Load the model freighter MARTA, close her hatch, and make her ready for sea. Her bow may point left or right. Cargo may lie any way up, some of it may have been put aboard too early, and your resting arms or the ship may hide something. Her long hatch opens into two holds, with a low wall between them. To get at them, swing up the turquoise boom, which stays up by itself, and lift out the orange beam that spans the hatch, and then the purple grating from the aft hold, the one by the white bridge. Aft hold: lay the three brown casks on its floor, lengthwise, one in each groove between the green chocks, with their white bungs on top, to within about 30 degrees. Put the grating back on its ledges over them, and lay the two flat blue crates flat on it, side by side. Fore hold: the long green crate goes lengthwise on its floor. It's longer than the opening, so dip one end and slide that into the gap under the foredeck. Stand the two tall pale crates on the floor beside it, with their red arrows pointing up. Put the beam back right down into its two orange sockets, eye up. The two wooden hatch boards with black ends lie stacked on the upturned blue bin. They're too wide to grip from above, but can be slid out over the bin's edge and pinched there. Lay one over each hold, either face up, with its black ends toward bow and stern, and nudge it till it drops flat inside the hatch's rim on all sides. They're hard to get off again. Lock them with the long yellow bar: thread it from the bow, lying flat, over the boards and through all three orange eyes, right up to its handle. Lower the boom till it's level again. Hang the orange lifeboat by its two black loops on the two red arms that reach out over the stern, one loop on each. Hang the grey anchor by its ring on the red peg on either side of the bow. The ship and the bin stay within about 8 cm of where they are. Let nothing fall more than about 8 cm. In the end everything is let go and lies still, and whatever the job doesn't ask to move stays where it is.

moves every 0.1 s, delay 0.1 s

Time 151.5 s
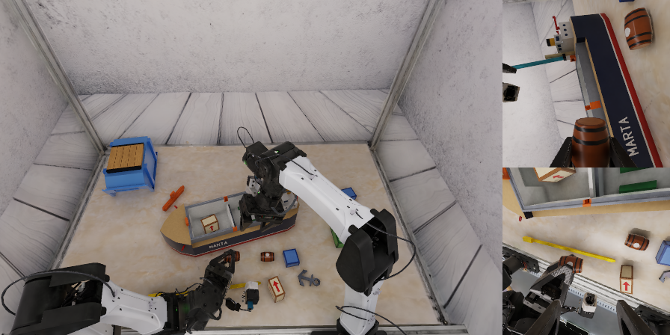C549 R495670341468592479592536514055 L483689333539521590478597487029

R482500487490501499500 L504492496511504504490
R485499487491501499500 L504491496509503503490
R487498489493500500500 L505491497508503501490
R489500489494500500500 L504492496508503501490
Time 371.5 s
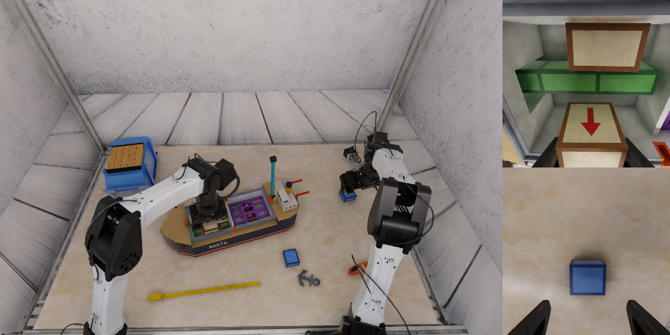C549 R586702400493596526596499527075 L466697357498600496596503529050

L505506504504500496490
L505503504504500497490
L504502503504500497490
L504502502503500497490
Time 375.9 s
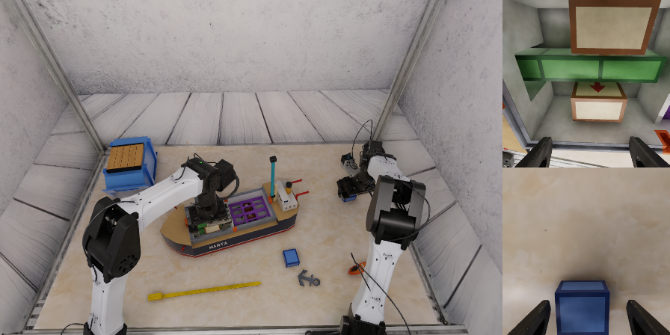C549 R587713403493596528597499526075 L466695353499600491595504530069

R497508496 L501486521510501499500
R497508496 L501488526512501499500
R497507495 L501489530513501498500
R498506496 L502489531514501498500
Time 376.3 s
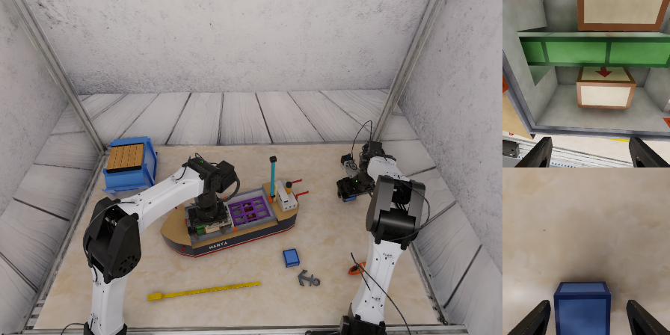C549 R586714402493596527597500526075 L466694350498599487595506529069

R499503498 L502489532515501498500
L502491529513501498500
L500495523511501500500
L499497518508501500500
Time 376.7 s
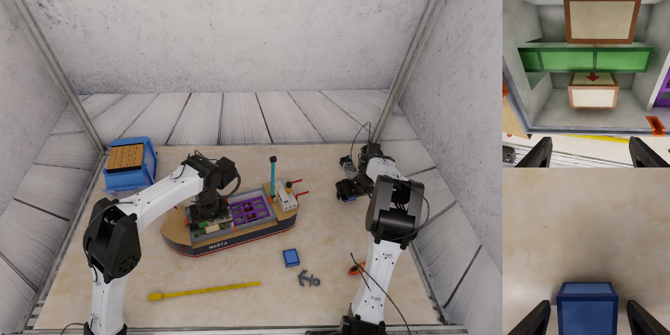C549 R586715402493596527597500526075 L468692355500600494596501529070

L498498512506500500500
L498499507503500500500
L499499502
hold
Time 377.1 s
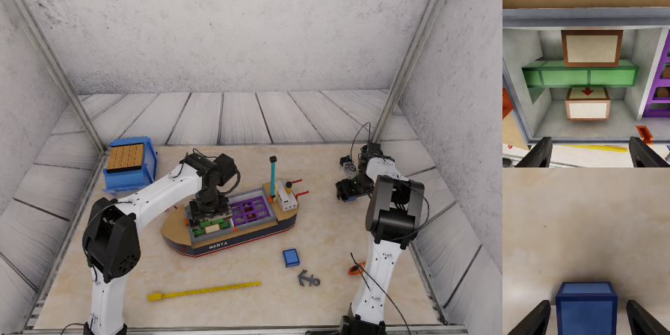C549 R586715402493596526597500526075 L467692358500600499596500529070

L500499498
L500499498
L500500498
L500500498
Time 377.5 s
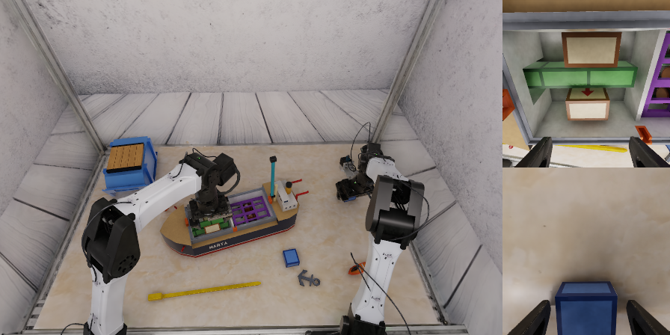C549 R586715402493596526597500526075 L467691358500600500596500529070

L500500498
L500500498
L500500498
hold
R500500500500500500460
R500500500500500501460
R500500500500500501478
R500500500500500500491
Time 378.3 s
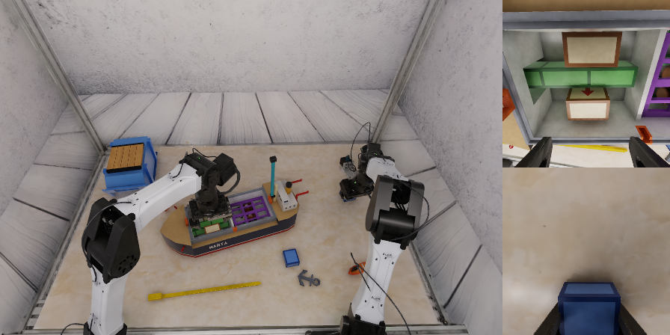C549 R586715402493596526597500526045 L467691358500600500596500529070

R500500500500500500491
R500500500500500500491
R500495500
R500491499
R500482500
R500473501
R501471503
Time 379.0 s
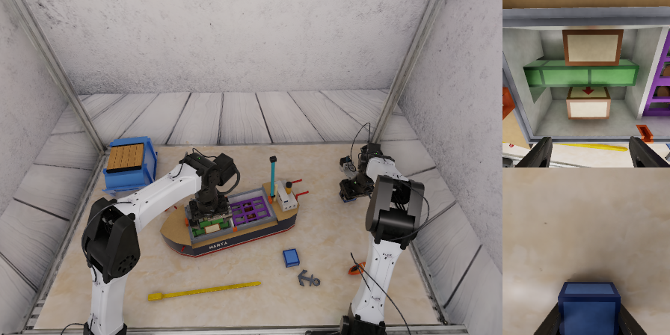C549 R586714401493597525597501526045 L467691358500600499596500529070

R501473504
R501479503
R500481503
R501481504503500500490
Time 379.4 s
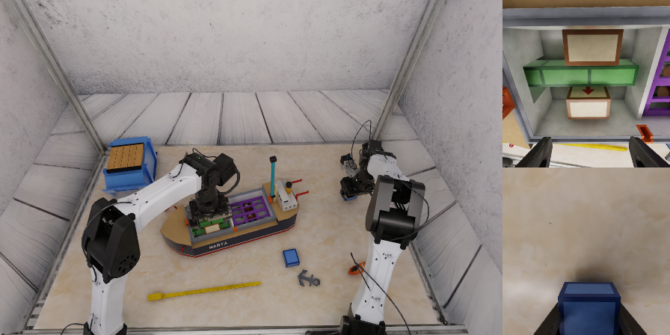C549 R586712400493597523597501526045 L467691358500600499596500529070

R501481505504500499490
R501481506504500499490
R501484505504500499490
R501485504504500499490
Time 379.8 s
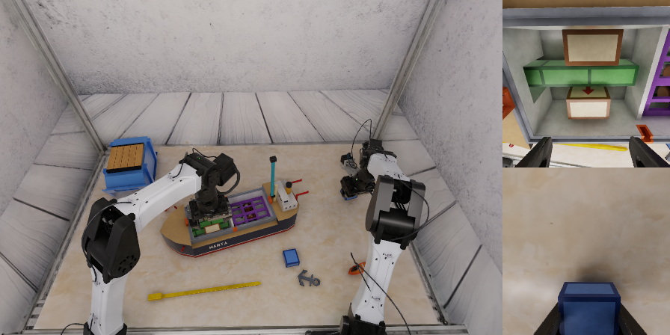C549 R586710401493597524597501526045 L467691358500600499596500529070

R501488503503500500490
R500493502
hold
R499502499
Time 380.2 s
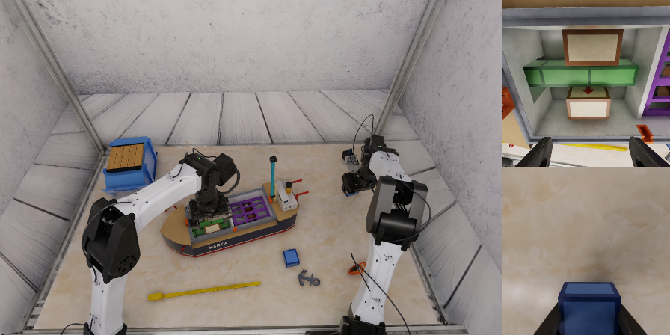C549 R586707402494596527597499526045 L467691358500600499596500529070

R499503499
R499503499
R499502499
R500502499
R500502499
R500502499
R500502499
R500502499
R491492493 L497499503501502500500
R482483487 L494497506501504500500
R473473481499500500490 L491495509501506499500
R476474485 L491495509501505499500
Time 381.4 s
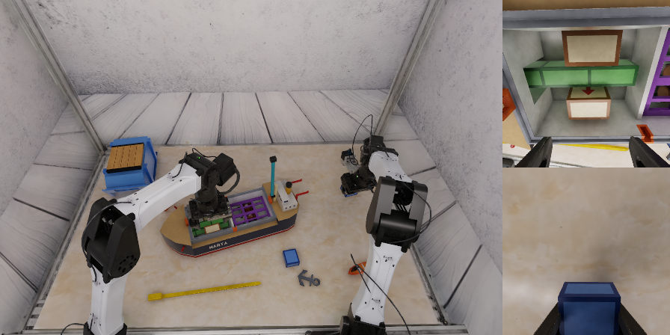C549 R582704399492596526597501526045 L466691359500600499596500527070

R478474484 L491495509501506499496
R479478480497501499490 L491494508501507499500
R477477475496501499490 L491493509501508499500
R482482480496501499490 L492494507501506499500
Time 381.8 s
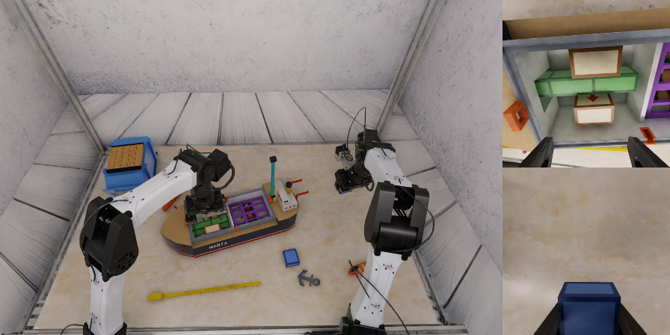C549 R574694396491596527596501527045 L464690361501600500598499522067

R482479480497501498490 L492495507501506499500
R483479478497502498490 L492496507501506499500
R478475475497502498490 L491494509501507499500
R483480479498501498490 L493494508501506499500
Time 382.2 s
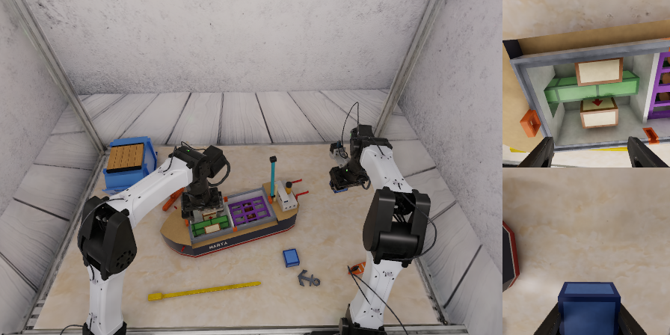C549 R567686391491596527596502527045 L461689363502600501598498517067

R484479479497501498490 L493495508501506499494
R484480478496502498490 L492497508500507499494
R480477476496502498490 L490498509500507499500
R484478483499501498490 L492498508501506499500
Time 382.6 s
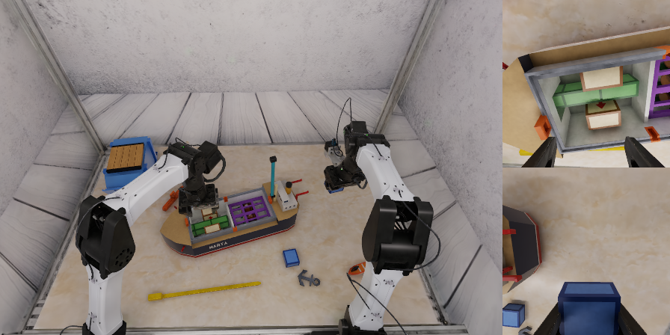C549 R561680384490597524596503527045 L459686366503600502599497513061

R485472483500502497490 L493500507500506499500
R486470482500502497490 L493500508500507499500
R481467479500502497490 L491499510501507499500
R486475484 L493500509501506499500
